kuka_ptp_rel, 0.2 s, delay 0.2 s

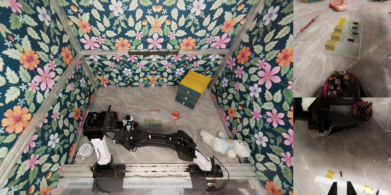R joints 77 131 114 -58 26 63, 185 171 91, 46 12 -88, 19 -98 -4, 12. L joints 3 113 41 6 69 65, 317 167 28, 19 -92 -35, -98 -21 1, 45. Camera -113 62 906, 63 0 -78, 0 -100 -1

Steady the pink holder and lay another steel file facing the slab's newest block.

R: PTP_REL {A1 -4.34, A2 -0.51, A3 0.10, A4 -0.81, A5 -7.25, A6 1.00}
R: GRIP(10.7)
L: GRIP(38.3)
